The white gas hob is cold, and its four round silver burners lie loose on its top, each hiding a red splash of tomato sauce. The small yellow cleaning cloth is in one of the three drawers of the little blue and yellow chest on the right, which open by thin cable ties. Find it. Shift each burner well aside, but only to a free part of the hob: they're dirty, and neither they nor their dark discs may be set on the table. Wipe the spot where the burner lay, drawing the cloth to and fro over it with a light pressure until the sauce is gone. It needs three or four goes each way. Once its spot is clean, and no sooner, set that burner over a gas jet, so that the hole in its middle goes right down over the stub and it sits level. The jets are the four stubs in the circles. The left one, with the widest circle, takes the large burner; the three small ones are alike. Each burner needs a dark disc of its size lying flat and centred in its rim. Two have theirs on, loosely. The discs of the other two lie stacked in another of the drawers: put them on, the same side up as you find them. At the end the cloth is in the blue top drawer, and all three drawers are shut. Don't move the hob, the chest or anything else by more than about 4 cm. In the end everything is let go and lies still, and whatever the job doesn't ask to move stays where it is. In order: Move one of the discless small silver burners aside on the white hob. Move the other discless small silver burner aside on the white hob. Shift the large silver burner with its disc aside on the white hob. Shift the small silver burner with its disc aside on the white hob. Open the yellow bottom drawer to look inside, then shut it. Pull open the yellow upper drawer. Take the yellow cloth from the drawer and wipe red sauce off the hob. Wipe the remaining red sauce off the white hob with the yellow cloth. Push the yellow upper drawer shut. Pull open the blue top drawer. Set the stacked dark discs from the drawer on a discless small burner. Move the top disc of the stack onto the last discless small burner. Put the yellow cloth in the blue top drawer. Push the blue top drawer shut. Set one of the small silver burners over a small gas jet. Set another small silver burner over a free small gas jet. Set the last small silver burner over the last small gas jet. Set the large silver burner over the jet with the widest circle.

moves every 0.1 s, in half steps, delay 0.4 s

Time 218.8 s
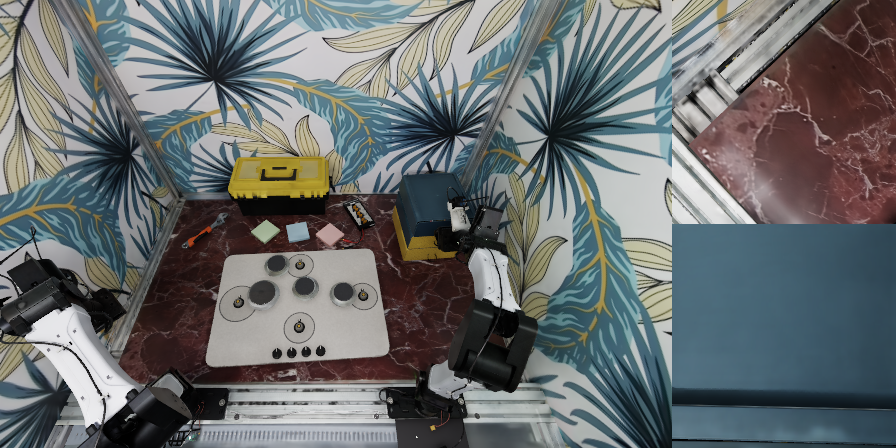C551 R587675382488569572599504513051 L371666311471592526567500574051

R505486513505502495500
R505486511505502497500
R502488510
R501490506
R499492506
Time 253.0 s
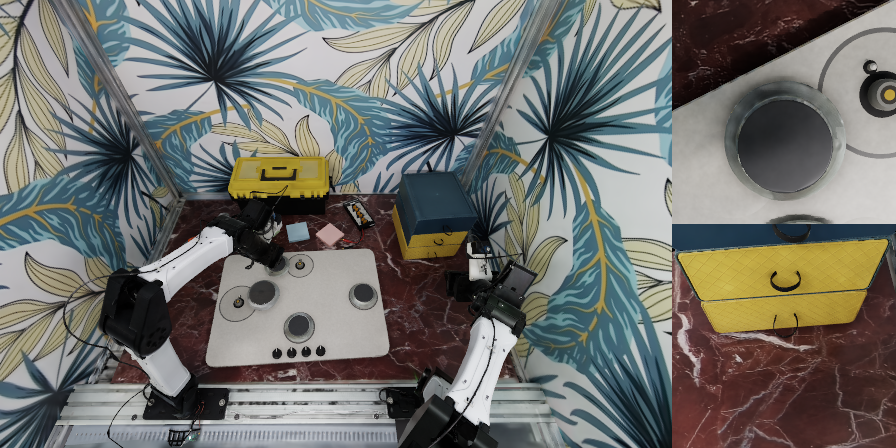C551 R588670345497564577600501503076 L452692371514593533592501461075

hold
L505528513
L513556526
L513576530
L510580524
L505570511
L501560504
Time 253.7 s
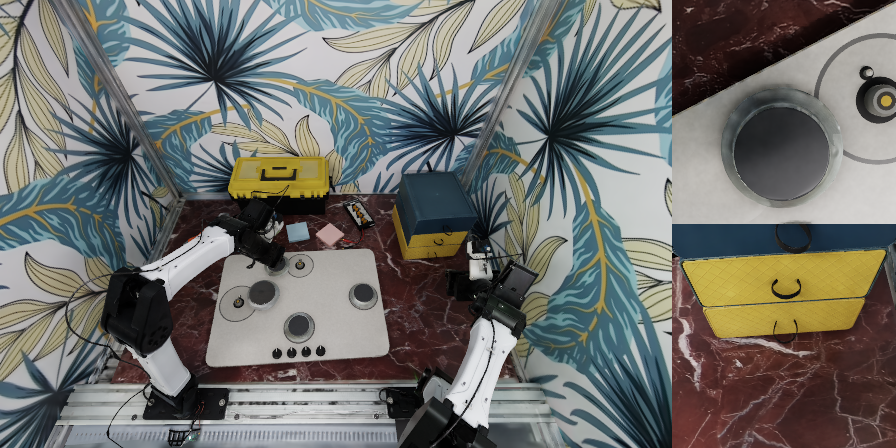C551 R588669345497563578600500504076 L453693373514593534592501460075

L498546500
L496538499
L496526499
L495520495
L492516494
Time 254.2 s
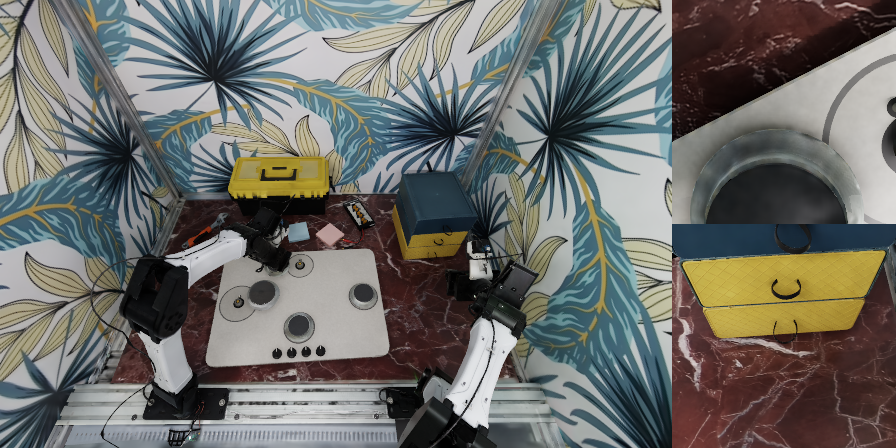C551 R588669345497563578600500504076 L455706377514593533592500460075

L491516490
L491518488
L491518488495498503500
L491514490
L492508494
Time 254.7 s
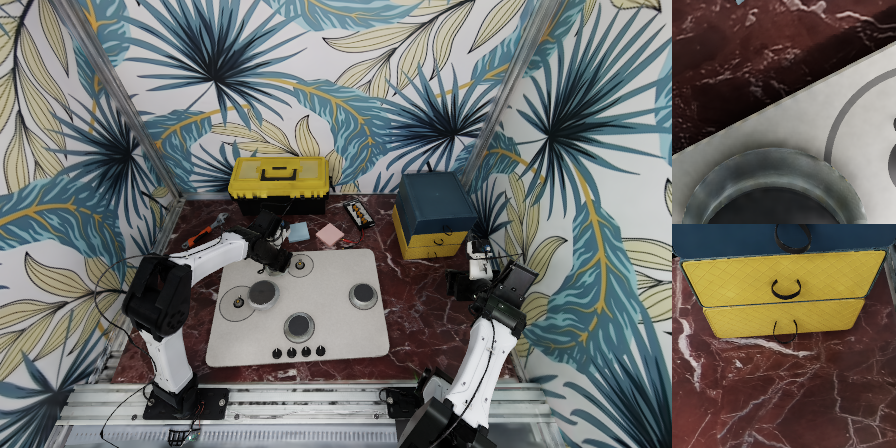C551 R588669345497563578600500504076 L455708378515592535592500460075

L495504495
L495502497
hold
hold
L498500499500500500494
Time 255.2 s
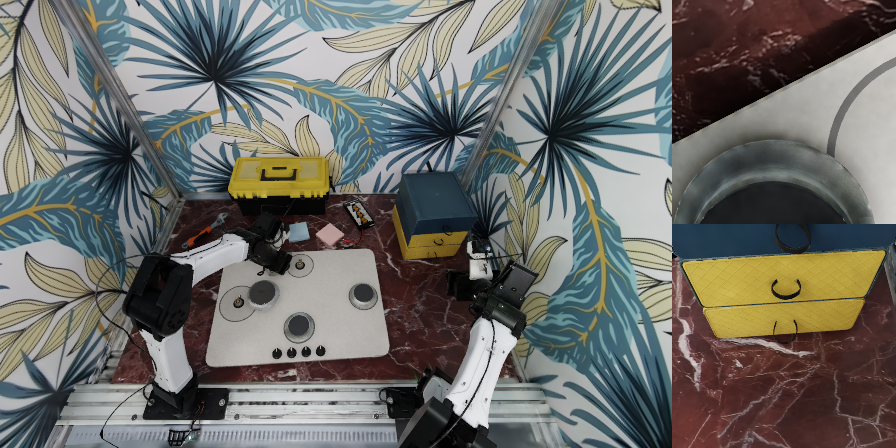C551 R588669345497563578600500503076 L455710377514593533592500460075

L497500497500500500494
L498500499500500500488
L500498498500500500488
L500496500502500500488
L500496500502500500488
L500496500502500500494
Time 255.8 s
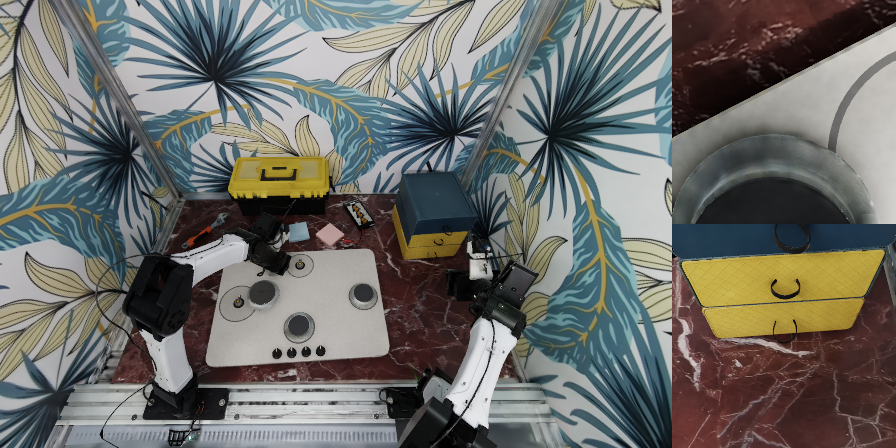C551 R588669345497563578600500503076 L455711376514593533592500460068

L500496500500500500494
L496474491497500503494
L491452482493500504504
L504424491498502500500
L523396509507502496500
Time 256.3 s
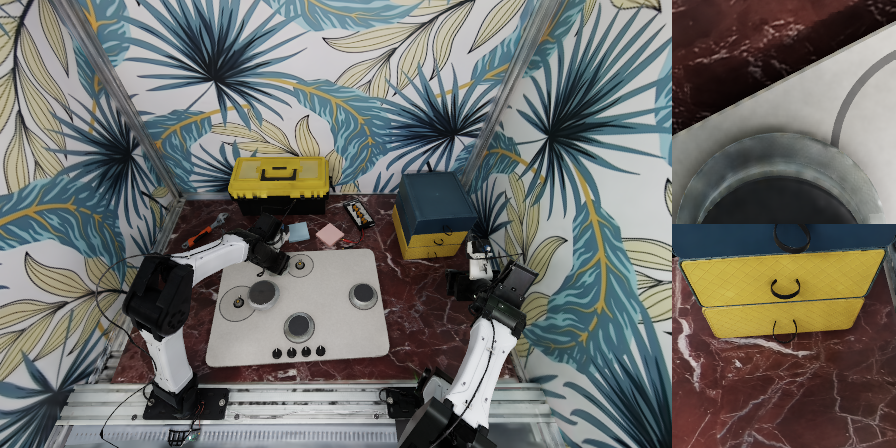C551 R588669345497563578600500503076 L454711376514593533592501460062

L574396525525512486500
L617408525538522478500
L616448513534524479500
L598474515533518482500
L555492522525508486500
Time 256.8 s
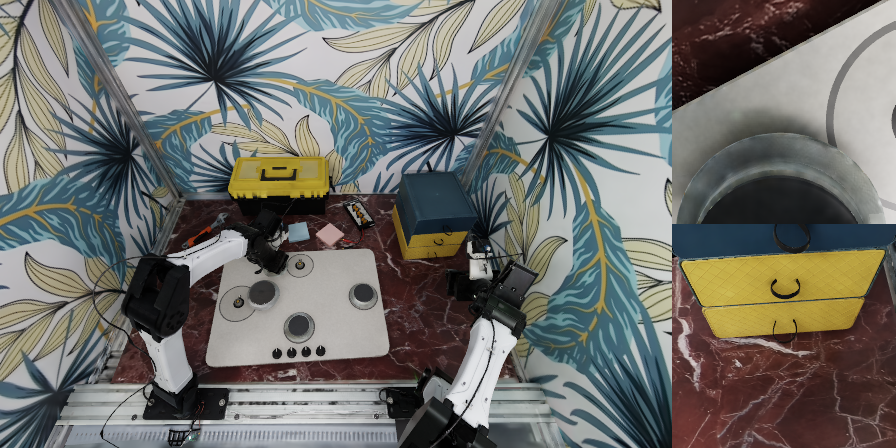C551 R588669345497563578600500503076 L455705374512595529591501459062

L529498526521502486500
L514504521516500490500
L508512515513500493500
L508502515511500495500
L509488520511500495500
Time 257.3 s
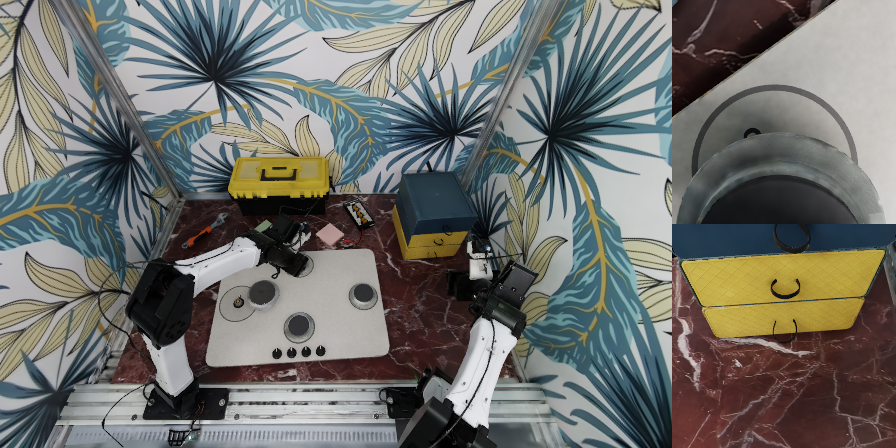C551 R588669345497563578600500503076 L471703373524590537585500447062

L513478526513500493500
L512478524513500493500
L512478522511500495500
L509480520511500495500
L509482518509500496500
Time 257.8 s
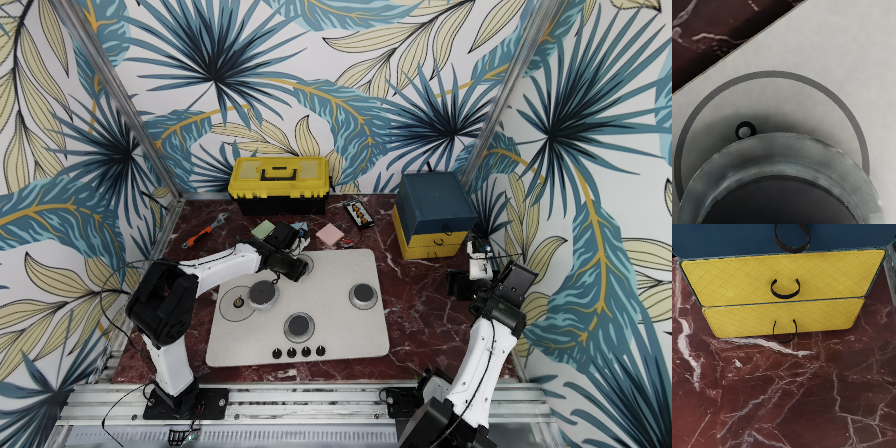C551 R588669345497563578600500503076 L471708371524589538585500447062

L506482515507500496500
L505486511
L502488508
L502488508
L501490506
